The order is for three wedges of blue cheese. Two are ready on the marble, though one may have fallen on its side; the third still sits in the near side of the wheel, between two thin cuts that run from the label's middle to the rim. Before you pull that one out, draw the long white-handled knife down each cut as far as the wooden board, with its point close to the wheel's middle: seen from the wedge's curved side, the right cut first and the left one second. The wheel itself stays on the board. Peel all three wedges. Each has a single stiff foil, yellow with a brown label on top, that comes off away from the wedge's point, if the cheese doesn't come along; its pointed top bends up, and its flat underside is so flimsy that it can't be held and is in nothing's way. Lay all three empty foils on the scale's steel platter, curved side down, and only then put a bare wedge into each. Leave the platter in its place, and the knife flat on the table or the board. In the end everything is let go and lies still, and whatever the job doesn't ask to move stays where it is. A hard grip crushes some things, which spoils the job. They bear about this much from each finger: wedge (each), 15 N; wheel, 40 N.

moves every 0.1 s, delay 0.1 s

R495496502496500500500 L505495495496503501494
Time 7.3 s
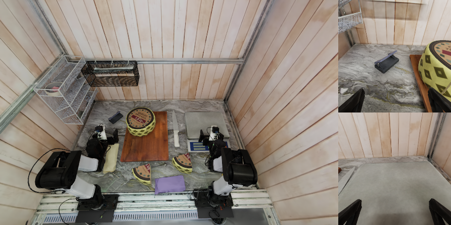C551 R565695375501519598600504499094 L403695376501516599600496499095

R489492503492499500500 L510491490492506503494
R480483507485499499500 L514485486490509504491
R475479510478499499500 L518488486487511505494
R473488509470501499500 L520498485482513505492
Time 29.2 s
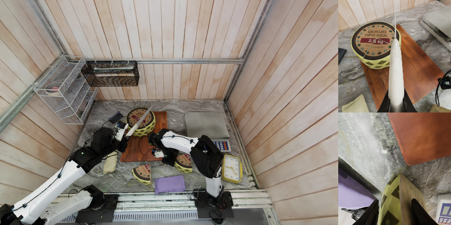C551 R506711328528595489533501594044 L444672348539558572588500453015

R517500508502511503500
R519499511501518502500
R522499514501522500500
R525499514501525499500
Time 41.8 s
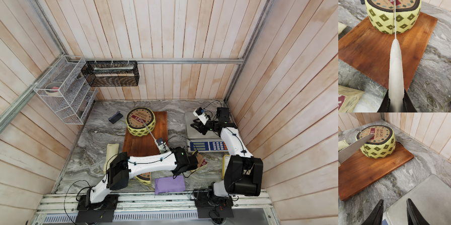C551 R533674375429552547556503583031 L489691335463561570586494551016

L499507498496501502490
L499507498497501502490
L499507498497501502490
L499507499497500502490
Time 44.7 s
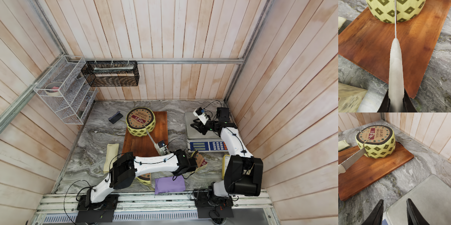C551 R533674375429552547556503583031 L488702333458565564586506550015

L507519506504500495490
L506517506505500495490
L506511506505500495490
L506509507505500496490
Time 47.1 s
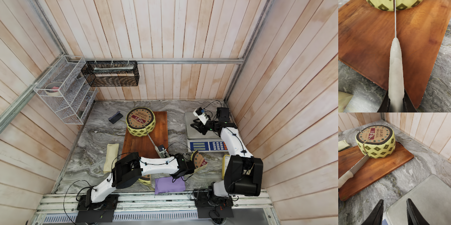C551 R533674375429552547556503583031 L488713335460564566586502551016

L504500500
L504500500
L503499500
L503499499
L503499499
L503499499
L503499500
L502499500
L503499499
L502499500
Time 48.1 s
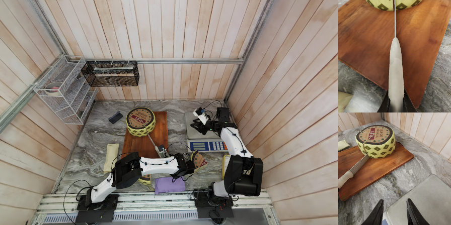C551 R533674375429552547556503583031 L488713335460564566586502551015

L502499500
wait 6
L501492500
L500484500
L500477500
L499470499
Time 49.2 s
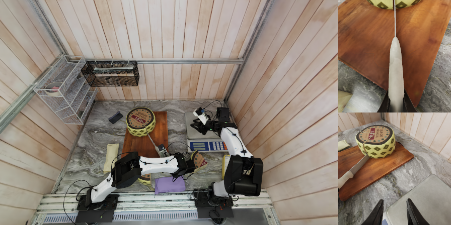C551 R533674375429552547556503583031 L488713335460566564586501551015

L498465498
L497460498502501502490
L495456499503502503490
L493453500505502504490
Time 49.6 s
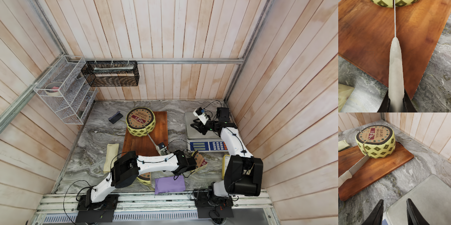C551 R533674375429552547556503583031 L490710334462570560585501553015

L491451502507503506490
L490449503508503507490
L488447504510503507490
L487447504511503506490
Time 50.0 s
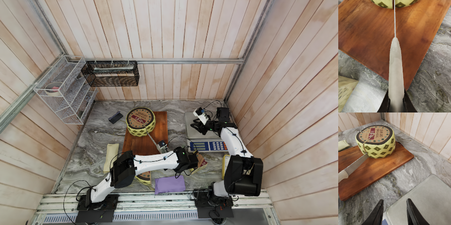C551 R533674375429552547556503583031 L492703333464574557584500554015

L484449503512503506490
L484448503514503504490
L484449503517502502490
L484451504519501501490
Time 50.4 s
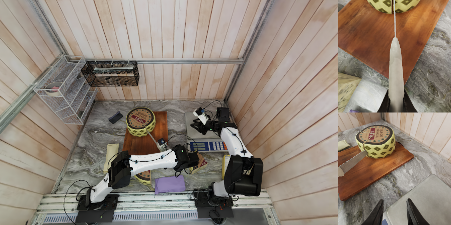C551 R533674375429552547556503583031 L493697332467575558584496554015

L484454506521502503490
L483457508522503506490
L484464510521503507490
L484468511519502508490
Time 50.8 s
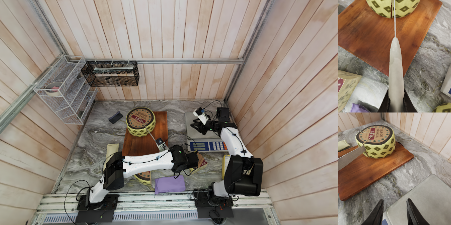C551 R533674375429552547556503583031 L493691331471574561584489553015

L484469512518502508490
L484469512518502508490
L484469512517502509490
L484469512517502509490
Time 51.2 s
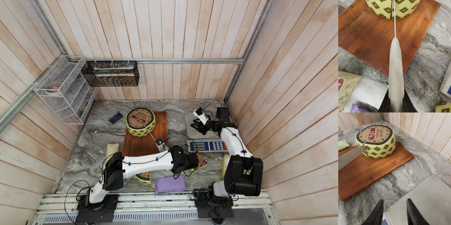C551 R533674375429552547556503583031 L493691331472573562584488553015

L485471512516502509490
L486474512515502509490
L488479512513502508490
L491485511510502507490
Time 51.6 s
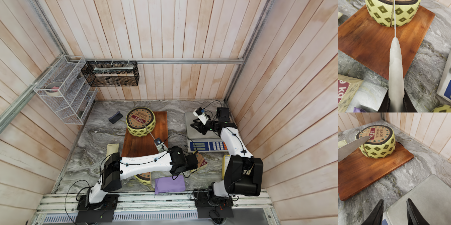C551 R533674375429552547556503583031 L491686332471568568585485551015

L492493507505500506490
L493499503502500505490
L496503501500499503490
L497505500
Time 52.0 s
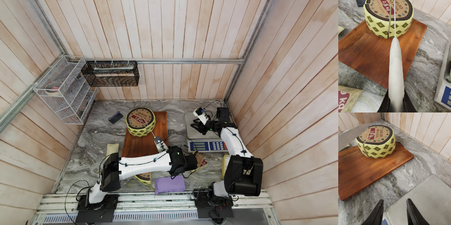C551 R533674375429552547556503583031 L490682334470560574586485548015

L499505500
L499505500
L499505499
L500505499
L500505499
L500504499
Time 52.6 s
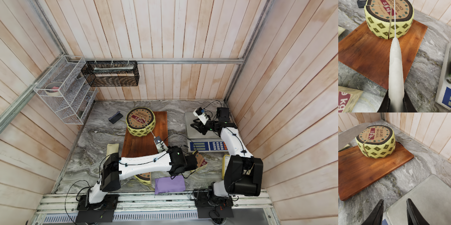C551 R533674375429552547556503583031 L489682334469560574586485548015

L500504498
L500504498
L492503497499503502490
L484501496501506503490
L473495494503512503490
L470480496507517498490
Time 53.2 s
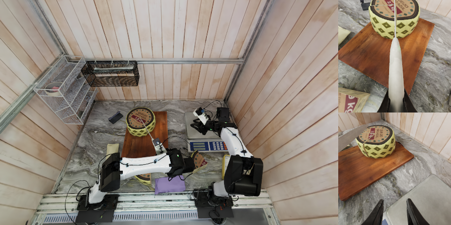C551 R533674375429552547556503583031 L483686333465559573588494547015

L482473499508516494490
L486472500511518494490
L486478501512519496490
L487485500510517498490
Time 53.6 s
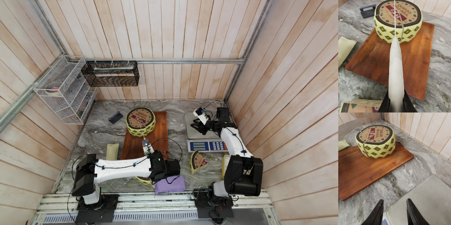C551 R533674375429552547556503583031 L471683330474557578594495535015

L486480501510517497490
L486476501512519496490
L488480501511516497490
L485477502511517497490
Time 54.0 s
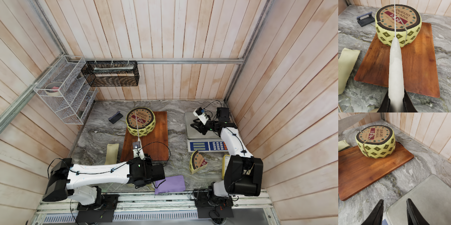C551 R533674375429552547556503583031 L460682328485554583598498519015

L484477503512519497490
L487481503510515497490
L485478506510516497490
L485477508510517497490
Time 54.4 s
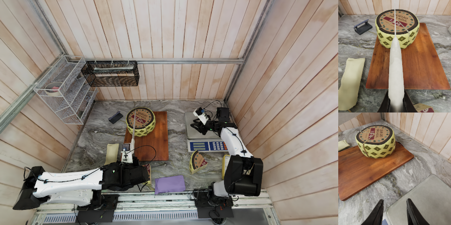C551 R533674375429552547556503583031 L450679327498550587600500502015

L487482508508514497490
L487480508507516496490
L488481510506520496490
L494487507504517497490
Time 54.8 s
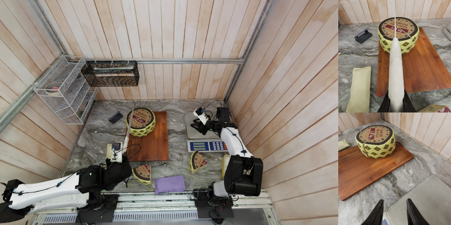C551 R533674375429552547556503583031 L440677329507546588600503490015

L493482508505520496490
L495478511505524496490
L498481510505521495490
L500477511507526495490
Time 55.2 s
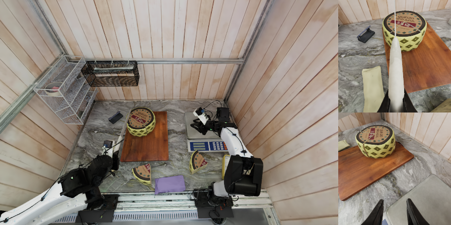C551 R533674375429552547556503583031 L427679331511550586599505484015

L506475513508533495490
L507474514509528494490
L511468515513534494490
L515465518514541495490
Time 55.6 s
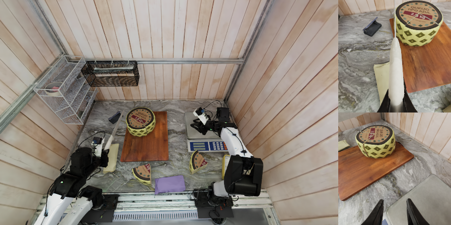C551 R533674375429552547556503583031 L416682333517558580598501478015

L509463519516533496490
L507456523519536498490
L505453525522539500490
L500452525523531501490
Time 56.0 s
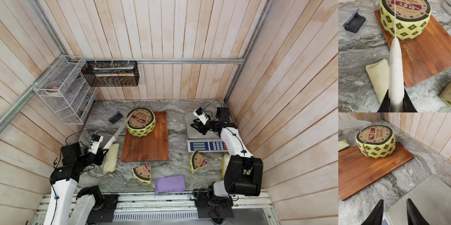C551 R533674375429552547556503583031 L412684336535563569592491461015

L492460527522530502490
L491465524521532503490
L490462523522526502490
L488467524521524503490
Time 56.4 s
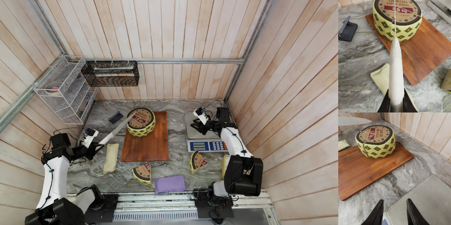C551 R533674375429552547556503583031 L405682342550563560582488445015

L492471519520523502490
L489469521519521501490
L490472520519517501490
L495477516516514502490
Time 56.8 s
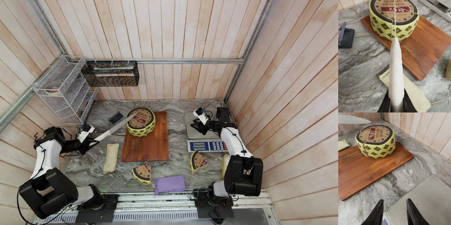C551 R533674375429552547556503583031 L399681346558563551572489432015

L497479514514512502490
L496480515513509502490
L497485514511506505490
L498489512508504507490
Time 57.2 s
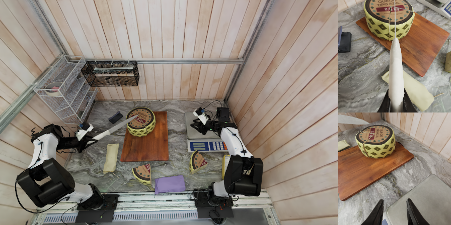C551 R533674375429552547556503583031 L397680347562564545565490425015

L499490512508503507490
L499490513507503508490
L499491514506503508490
L499490515507502507490
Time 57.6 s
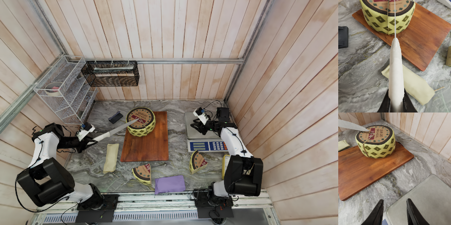C551 R533674375429552547556503583031 L396682346558571541564491424015

L499487515509501505490
L499486515510501502490
L498486515510501502490
L498486515511501502490
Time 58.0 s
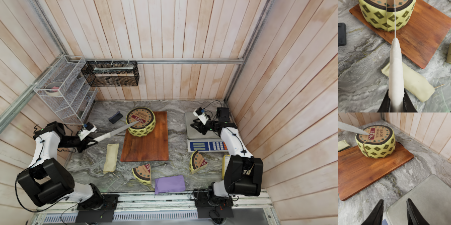C551 R533674375429552547556503583031 L397683346556573538564491424015

L498486515511501502490
L499487514510501502490
L500488512509501501490
L501489509507501500490
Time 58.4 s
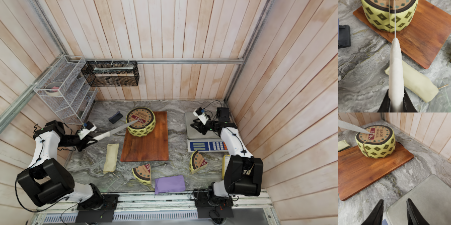C551 R533674375429552547556503583031 L396682348554573541564495423015

L502492505505500499490
L503494503504500498490
L504496501502500497490
L503498500
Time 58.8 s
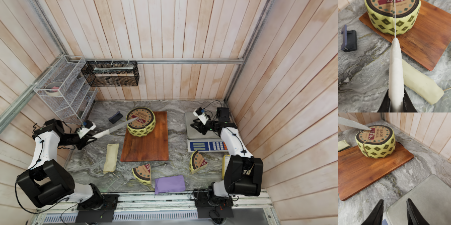C551 R533674375429552547556503583031 L395680350553572545564500423015

L502501499
L501502499
L501503498
L500503498
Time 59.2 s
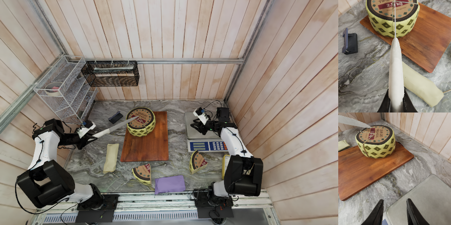C551 R533674375429552547556503583031 L396679350555570545564500423015

L500503498
L500503498
L500503498
L500503499
L500503499
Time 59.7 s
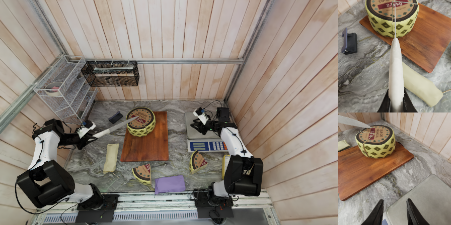C551 R533674375429552547556503583031 L396679350555570545564500423015

L498500501498501502490
L495498503496501503490
L492495506495501505490
L490492507496502508490
L492494504497502508490
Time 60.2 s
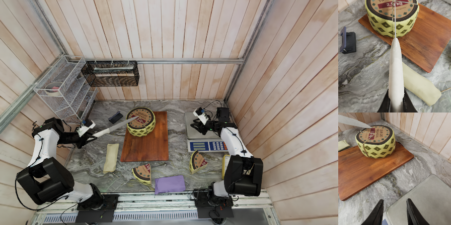C551 R533674375429552547556503583031 L395678351556571543563497423015

L494498500497501507490
L495501498497501505490
L495502499498501505490
L495501500499501505490
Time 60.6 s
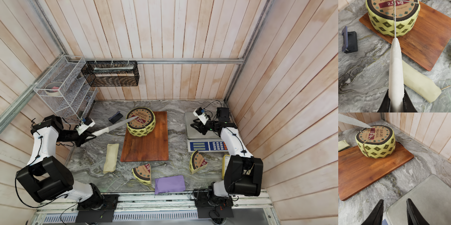C551 R533674375429552547556503583031 L395677352555573541563497422015

L495500501499501505490
L496500501500501505490
L498500501500501503490
L499501500
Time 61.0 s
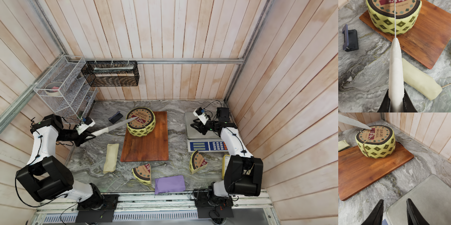C551 R533674375429552547556503583031 L394677352552575540563498422015

hold
hold
hold
hold
